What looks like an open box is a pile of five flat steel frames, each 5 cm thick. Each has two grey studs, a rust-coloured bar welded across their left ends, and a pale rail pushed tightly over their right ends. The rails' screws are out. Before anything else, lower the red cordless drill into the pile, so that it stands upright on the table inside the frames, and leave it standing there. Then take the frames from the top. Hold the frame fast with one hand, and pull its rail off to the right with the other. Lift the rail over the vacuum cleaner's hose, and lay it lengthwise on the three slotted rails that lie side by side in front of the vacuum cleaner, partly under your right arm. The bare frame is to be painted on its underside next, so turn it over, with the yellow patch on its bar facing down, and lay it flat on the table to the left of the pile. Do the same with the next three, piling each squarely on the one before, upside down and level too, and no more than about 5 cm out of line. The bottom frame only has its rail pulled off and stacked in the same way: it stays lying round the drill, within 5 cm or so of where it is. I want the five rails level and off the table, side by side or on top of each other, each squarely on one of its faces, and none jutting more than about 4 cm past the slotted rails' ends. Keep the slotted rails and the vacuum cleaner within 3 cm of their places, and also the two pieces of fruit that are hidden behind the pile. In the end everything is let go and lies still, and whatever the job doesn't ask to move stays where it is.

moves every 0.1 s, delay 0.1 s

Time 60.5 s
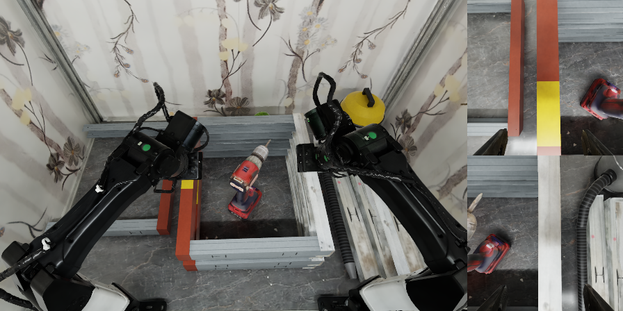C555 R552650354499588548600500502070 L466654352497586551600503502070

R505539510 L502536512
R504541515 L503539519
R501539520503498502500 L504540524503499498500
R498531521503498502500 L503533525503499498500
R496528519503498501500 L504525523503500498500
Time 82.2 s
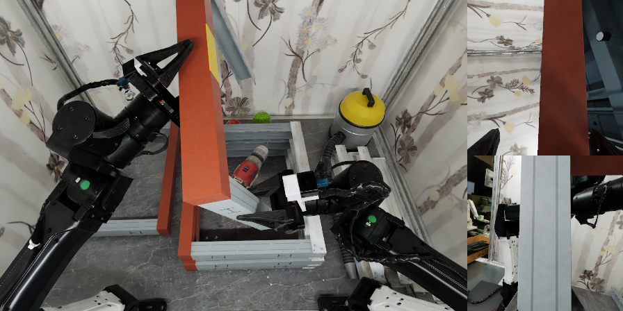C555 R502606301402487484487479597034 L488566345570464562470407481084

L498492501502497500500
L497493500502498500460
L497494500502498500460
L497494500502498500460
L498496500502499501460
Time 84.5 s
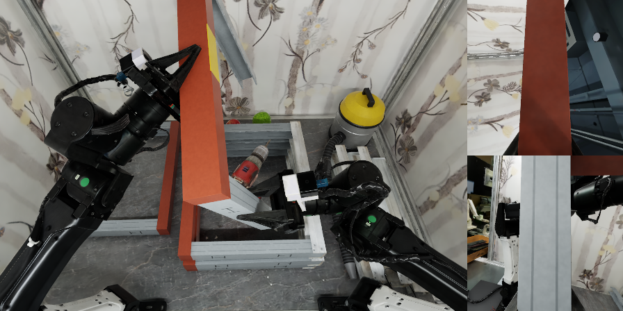C555 R502607302402487484487479597034 L487564345568463563469407478033

L501502501
L501502501
L501502501
L500502501
L501502501
L501502501
L500502501
L500502501
L500502501
L500502501
L500502501
L500502501
L500502501
L500502501
L500502501
R499503501497500499490 L494486494501500493490
R498507502495500497490 L488471487504501486490
R498509503494500497490 L487469486504501486490
R498511504493500496490 L486467485505501485490
R497513504492500495490 L486464484505501485490
R497515504491499494490 L485462483506501485490
R497517504490499494540 L483458481507501484490
R497519504489499493540 L481453478509501483490
R504520505489499493539 L481452478509501483490
R509527509486499491508 L480450477509501482490
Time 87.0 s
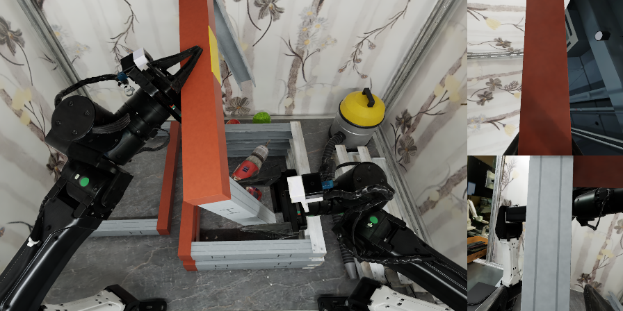C555 R503604301403484484488475596073 L488564345569464562471407479032

R517533513484499490500 L479448476510500482490
R523536513482497489500 L478448477510500483490
R521533510483496490500 L474446477511497488490
R517528507485495491500 L469445478512495492490
R507524504486494492500 L462443479514491500490
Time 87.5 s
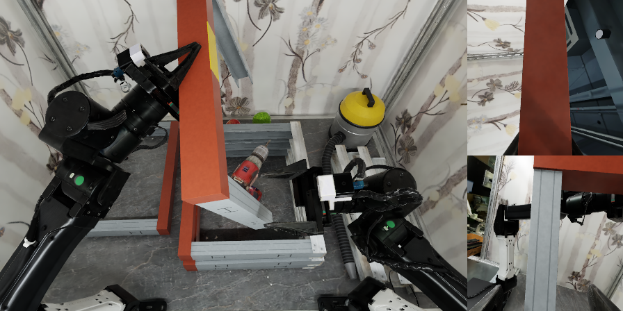C555 R514604303402483487492471595078 L487562345569465563474406476032

R500522505486495492500 L458443480516488506490
R496522506486496492500 L458448484517485512490
R494522508486497492500 L461456488518484516490
R494523510485498492500 L466473496515484519490
R493524513484499492500 L470488503513484521490
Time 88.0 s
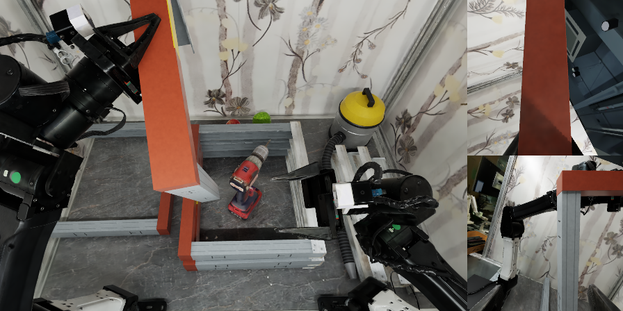C555 R517602300403481482490463592078 L473550345565472570503408461032

R492525514482499491500 L476508511508486522490
R491527515481499490500 L479521516506486523490
R491528516480499490500 L482533522503487523490
R491528516480499490500 L484541526502487523490
R491527516481499490500 L485550531500488523490
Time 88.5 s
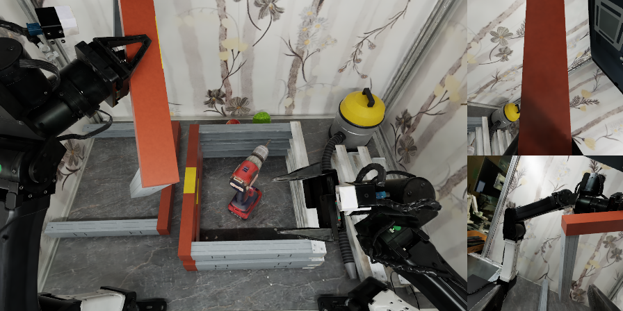C555 R517602299404481482490462592078 L464566353560498580544417466032

R493523513483499491500 L483554535499487522490
R495518510487500493500 L480551536500486522490
R497513505491500495500 L477549538502486522490
R499507502495500497500 L475549539502486523490
L474550541502486523490
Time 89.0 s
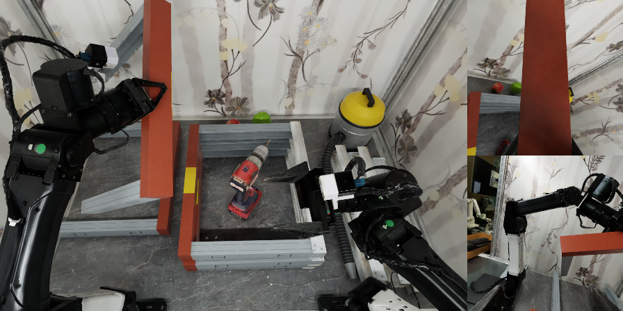C555 R515608303402486484487477596078 L461600365549533581573434482032

L472550541502486524490
R501498499 L471551542502486525490
R501497498 L469551541502486525490
R501497498 L467551542502485526490
R501500502500502500500 L467551542503485526490
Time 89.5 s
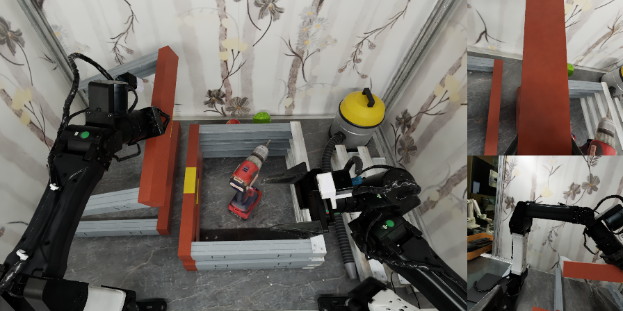C555 R515609304402487484487479597078 L454635376529561573593464494032

R501503507498504499500 L468549544505485526490
R502510518493510496491 L472547543508486523490
R504517528488516494491 L475545542510486521490
R506525539483523491495 L481538538513487515490
R508531547479528489500 L487531536515487510490
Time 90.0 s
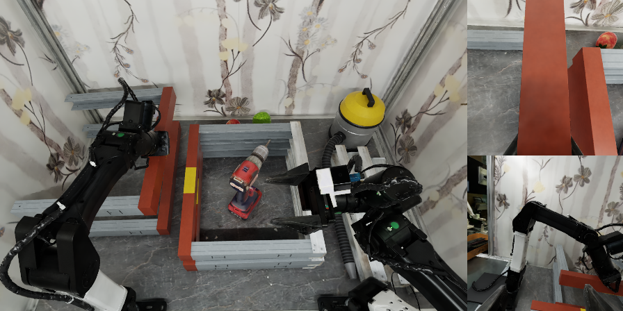C555 R516612307401490493494487599070 L444669383504578562600495500032

R511535553477531487500 L493520533518488504490
R513536554476533485500 L496512532520488500490
R517534552477533484500 L498504530520489498490
R520532551478533483500 L499498530519489497490
R524535549479533481500 L499493528518489497490
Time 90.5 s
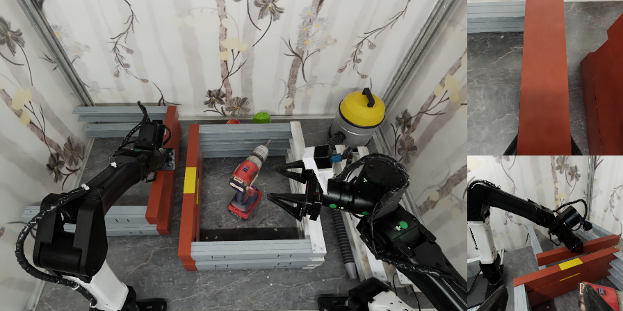C555 R520625325405511529531516594070 L443690384499580560600502500032

R527536547479533480500 L499492526517489497490
R530536544479532480500 L499493522515489497490
R533535542480532479500 L499495520514489496490
R535534540480532479500 L500494518513489496490
R537533537480532479500 L500493517512489496490
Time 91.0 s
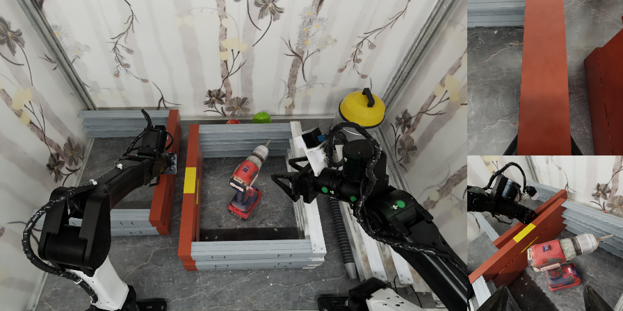C555 R529640341430546554569526567070 L444696385499579561600501500032

R538532535481532479500 L501489517512489495490
R540532534481531479500 L501487517512489495490
R540531532482531479500 L501486517511489495490
R541531530482531479500 L500486517511489496490
R536526524485527481500 L500482513511489496525
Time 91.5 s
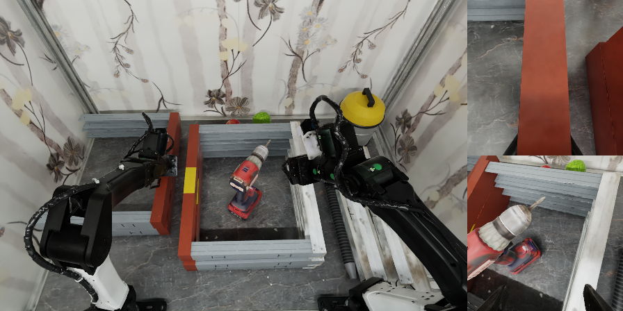C555 R542655354469577555594517530070 L444698385500580561600500500032

R532521520488524484500 L500477510511489497525
R524512514493518488500 L500469499509490497522
R517504510496512492500 L499461489508491497500
R510498507499507495500 L498447476507491498500
R506495506501504498500 L498441468505491499500
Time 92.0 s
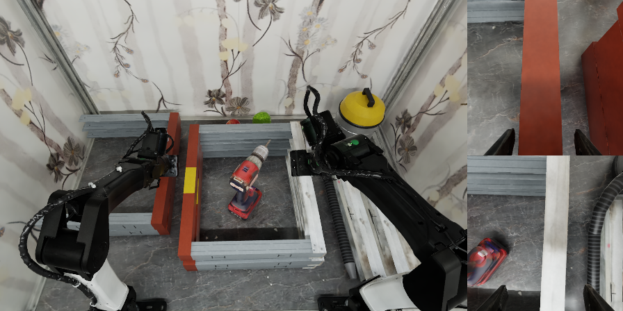C555 R550664360496589546600502505070 L444694382500579561600500499056

R502495506502503499500 L505442461502491499500
R501496506 L511446457498490500500
R500496506 L525452456495490500514
R500496506 L535454456494489500514
R499496506 L538464459495489500507
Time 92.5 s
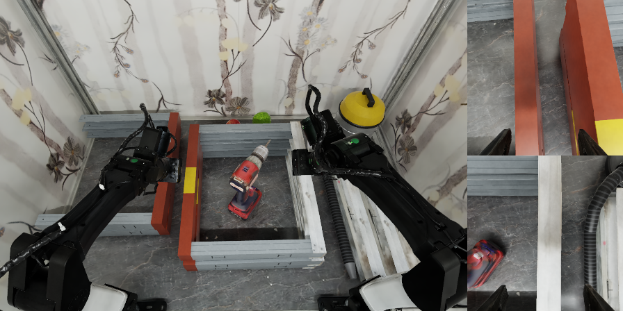C555 R552664360498589546600501502070 L453676365502583556600503493066

R499497505 L534473463496487499500
R499498503 L520480475498485499500
R499499502 L511483486501484498500
R499499502 L502486498504484498500
L497489505506484498500
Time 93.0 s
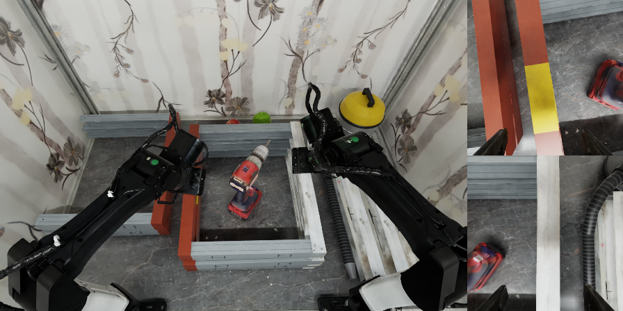C555 R552663361499588547600501501070 L468669350502589546599504488070

L496490510507485498500
L498489512508486497500
L499488513509487497500
L500488513509487497500
L501489513508488497500
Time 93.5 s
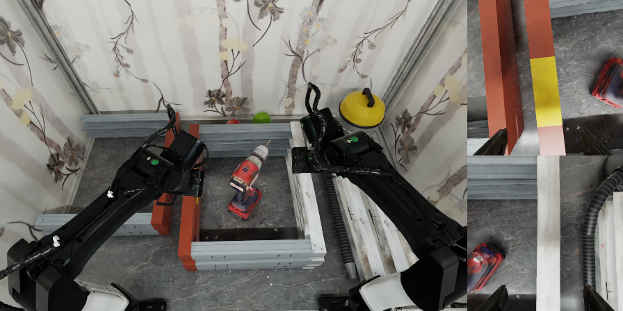C555 R552663361499588547600501501070 L466669349499589545600505492070

L501491511507490497500
L500494509505492497500
L500498505503494497500
L500499502501496498500
hold
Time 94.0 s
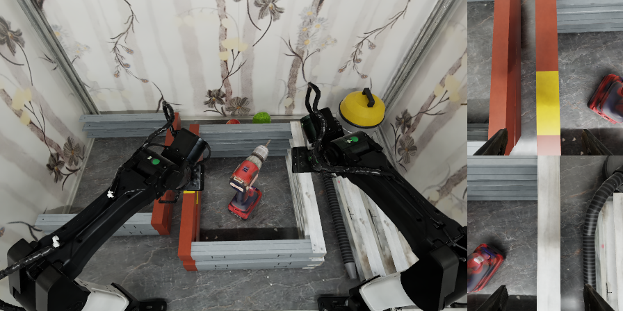C555 R552663361499588548600501501070 L466666352497586551600503501070

hold
hold
hold
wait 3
R501507503 L500507502
R502513506 L500514506
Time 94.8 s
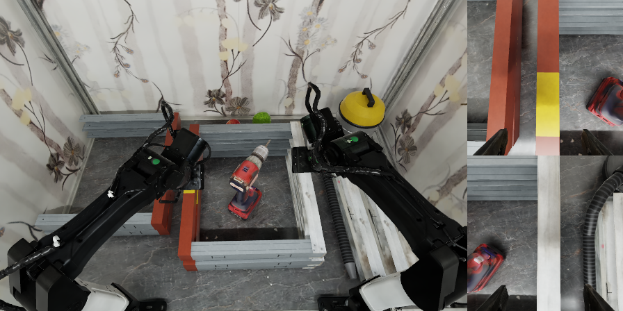C555 R551663361499588548600501501070 L466666352496586551600502503070

R504527512 L501526513
R506541515 L501538518
R505551517497500499500 L498547521
R502551520 L499548523
R499541518 L501538520
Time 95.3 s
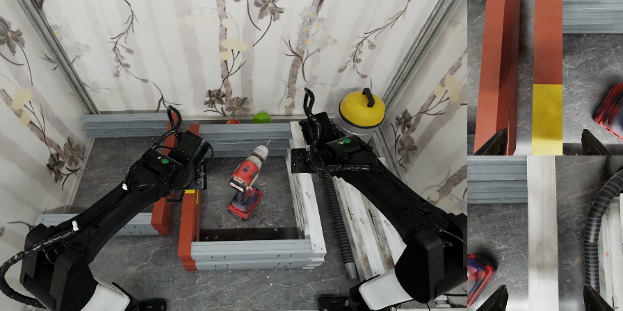C555 R553673367500588547600500499070 L466677358495587550600504503070

R499532515 L503529517502502498500
R499521510 L502519512502502498500
R499516506 L501514508
R500513501 L500511504
R501512497 L499510501
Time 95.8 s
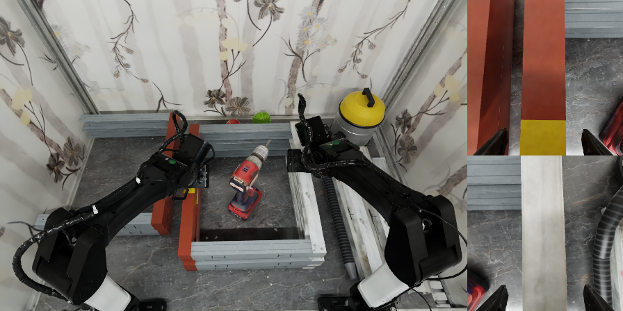C555 R553681374500587549600501500070 L467684364496585552600503503070

R502512494497499500460 L498510499498502499460
R502513493497499500460 L498510498498501500460
R502513492496499500460 L497509497498501500460
R501512492496499500465 L499509496498501500468
R502512492496500500466 L498510496497501500469
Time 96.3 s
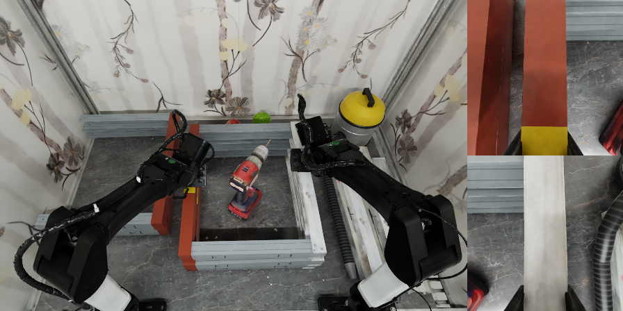C555 R553681374499586551600500500035 L467685365496585552600503503033

R503512492496500499466 L497510496497501500469
R508511492496503498490 L495511494497500501490
R513511492496505496490 L491513493496499502490
R521509492496508493490 L486515490494497504490
R530508491497512490490 L480518488493495506490
R539506491497516487490 L474521485491492508490
R549505491497520484490 L468523482490490510490
R557504490497524481490 L462526480489488511490
R566502490498528478490 L457529477487486513490
R572501490498531476490 L453530475486485514490
R577500489498533474490 L450532474485484515490
R577500489498532474490 L450532474486484516490
R570500489498528476490 L450532473485485516490
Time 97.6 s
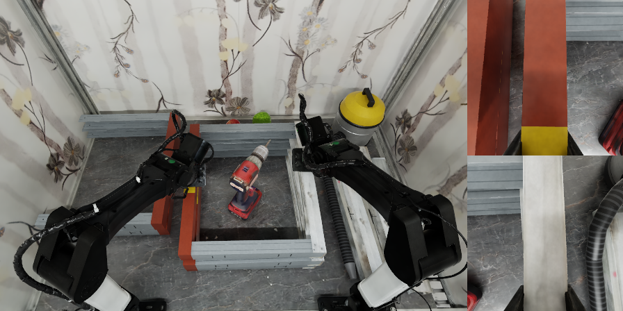C555 R556681374506586551600496494035 L467685365497585552600502503033

R560501489497521479490 L453532472485487516490
R537502488495509485490 L458533471484490516490
R522503488494499487490 L464533470483494516490
R518503489493494488490 L468534469483498515490
R516504489492489489490 L472534468482502515490
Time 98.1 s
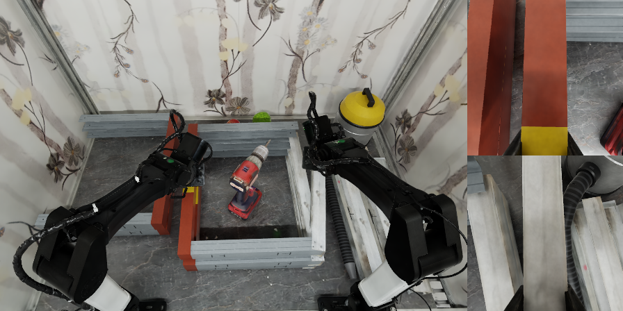C555 R566681375520585549597488480035 L466685365496585552600502504033

R512504489491484490490 L476535467481505515490
R509505488491481491490 L479535467481507514490
R506505488490478491490 L481534467481509514490
R505504486490477490490 L484530471484508512490
R506504486490478490490 L487526475486507511490
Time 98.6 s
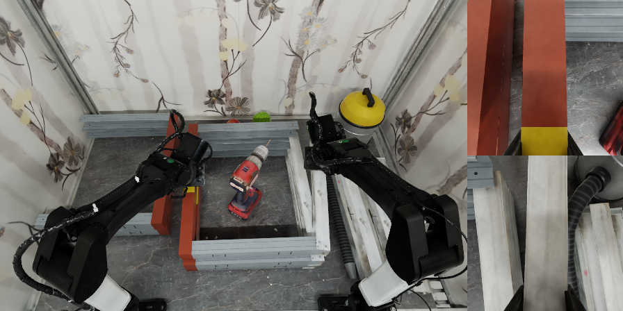C555 R566681376515586550599489490035 L467685365497585552600501503032

R508499486492483490490 L491520481490506508490
R511494487493488491490 L495514487493504505490
R510486491497496495490 L498510490495502502490
R507477496501501499490 L501506493497501501490
R506472500504504500490 L501506494
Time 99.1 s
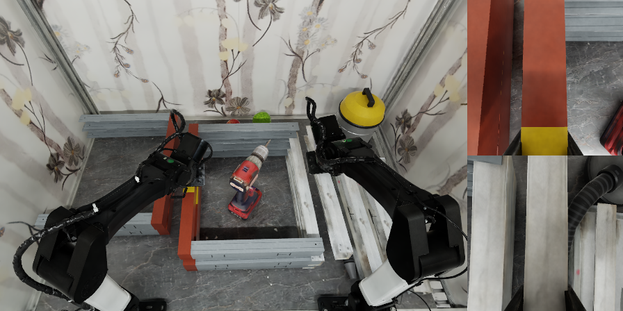C555 R568683373514589544598482506035 L467685365497585552600502502032

R505469504506505501490 L501506495497501500490
R504471503506504500490 L499506495
R504475502505503500490 L500506495
R504478500505503500490 L501506495
R504478501505503500490 L501506494
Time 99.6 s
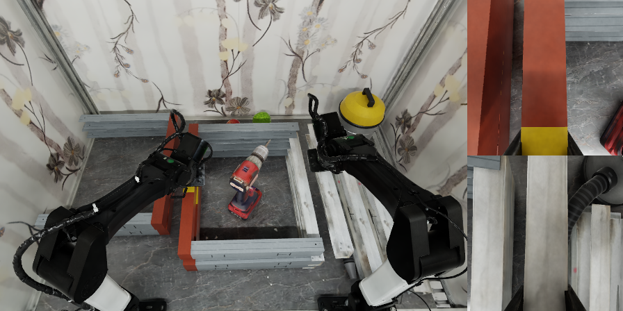C555 R568681374514589544598482505035 L467685365497585552600502502032

R504478501505503500490 L500505495
R504478501505503500490 L500505495
R504479501505502499490 L500505495
R503485501504502499490 L499505495
R502493501 L499505496
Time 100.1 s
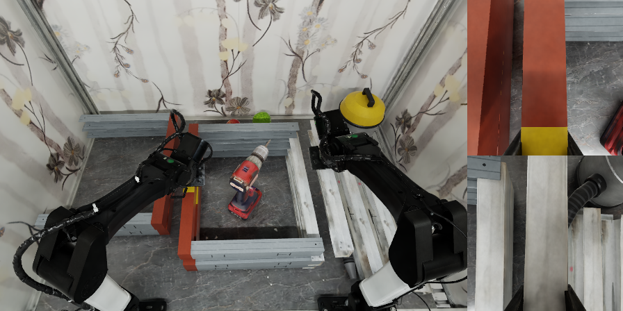C555 R569676374515587547598482502035 L467685365497585552600502502032

L499505496
R500504500 L499505496
R499503500 L499505496
R499503501 L499505496
R499503501 L499505496
R499503501 L499505496
R499503501 L499505496
R499503501 L500505496
R499503501 L500505496
R499503501 L499505496
R499503501 L499505496
R499502501 L499505496
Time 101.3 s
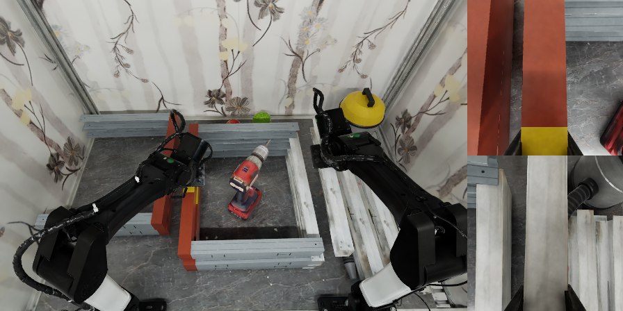C555 R569675374516586548598481501035 L467685365497585552600502502032

L499505496
L499505496
L499505496
L499505496
R503496499 L499495503503498500490
R507493498500499501490 L499485510507497498490
R518490493500498502490 L499479513509496498490
R530487488499497502490 L499474516511495497490
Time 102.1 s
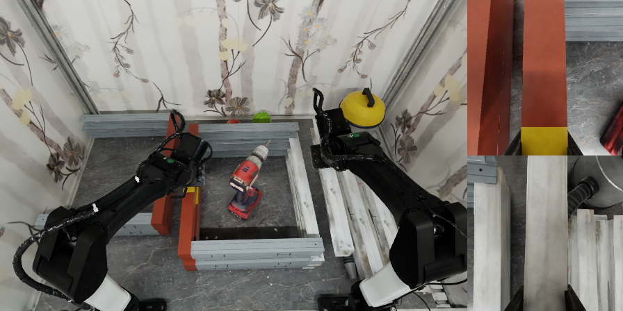C555 R571675374516587547598481500035 L467685365497585552600502502032

R544487478499495503490 L501475515511496496490
R550490469499492504490 L501475515511496497490
R554499463499491505490 L501472513511496497528
R552507463499491505490 L501469511511496497528
R543513471500490505490 L501463504510497497525
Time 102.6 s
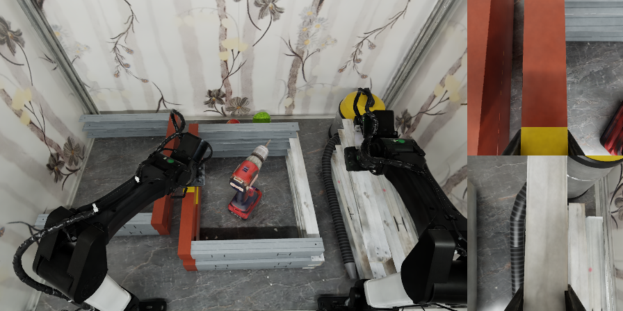C555 R594672367515587547599484498034 L467685365497585552600502503047

R535515480502490504490 L500458498509497497500
R521516491504490504490 L499448493509497494500
R513517497505491503490 L499441491511497490500
R502517500504492503490 L498436493513495484500
R496519501503493503490 L498434496515493480500
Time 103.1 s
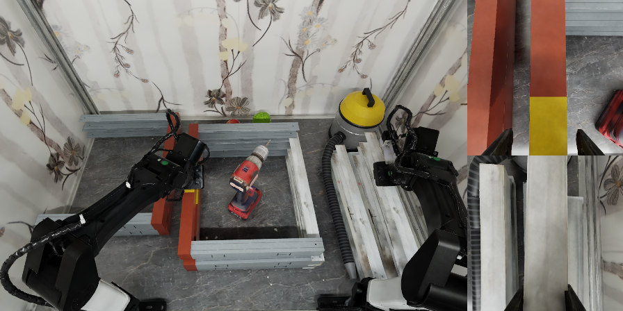C555 R610678360512588547599487500034 L466679360500586551600499503060

R493520500502495503490 L497437498516492475500
R493522498500496503490 L494441500517491472500
R493521497499497503490 L493441502518490470500
R493520497499497503490 L495436506521490468500
R493517496499497503490 L497428509524490467500
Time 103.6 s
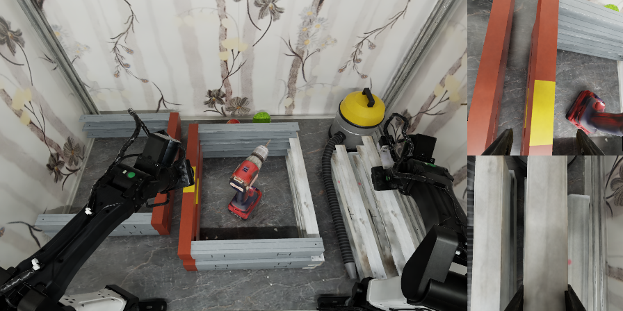C555 R610683360510587548599487502034 L463664355518578559595471510060

R493514496499497503490 L496424510525490466500
R492513495498497504490 L495421509526490465500
R492513494498497504490 L493419508526490465500
R492513493498497504520 L491417505527491465500
R492512493498497504520 L490413503528491465500
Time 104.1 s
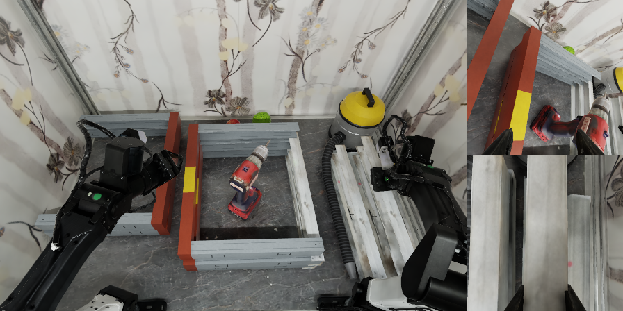C555 R610684360510587548599487502035 L459649354534558574576437514060

R492506490498497504518 L488411501528492465500
R492500487498497504500 L486409498529493465500
R491487481498497504500 L483407495529493465525
R490473475498497504500 L482406491530494465525
R482462472499494503500 L481404487530495465513
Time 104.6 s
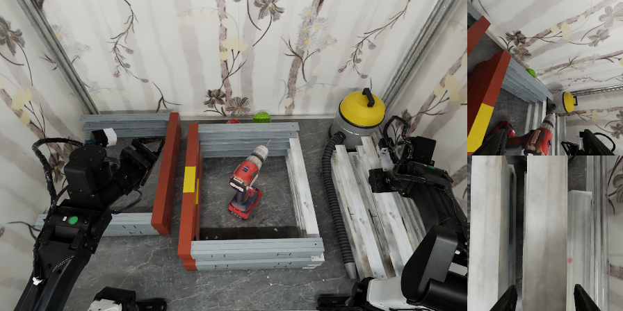C555 R610683358510588547599487503053 L452631353541528587545411508078

R473458471499490503500 L479403483531496466500
R454470468496483504500 L476402479531496466500
R439483466493477505500 L475402476532496467500
R420496465491469506500 L476406473531497469500
R413501464491465506500 L477411471530498472500
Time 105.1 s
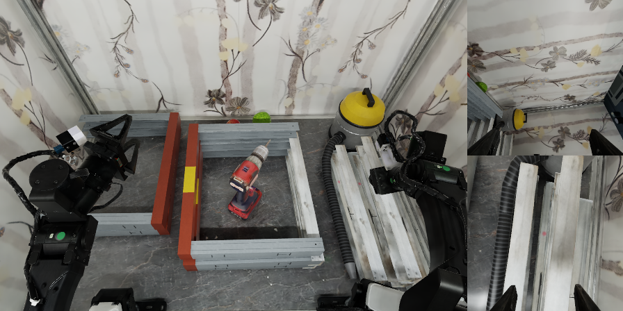C555 R599668351505587549597485517053 L443612351537495593507401492084

R411504462492463506500 L481422471527499478500
R413506460491463506500 L486431472525499483500
R415509456491463506500 L492443474521499489500
R418512453490463506500 L496452476519499493500
R420511450490463506500 L496458477517498496500
